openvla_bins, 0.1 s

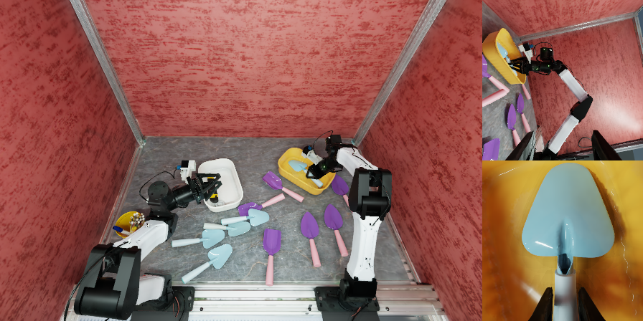R 320 66 1064, -34 40 85, 77 -39 50, 20. L -79 67 760, 89 -38 23, 3 -47 -88, 51. Camera 887, 2 -63 -78

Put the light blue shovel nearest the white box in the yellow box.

128 128 128 127 128 128 94 128 128 128 128 128 128 146
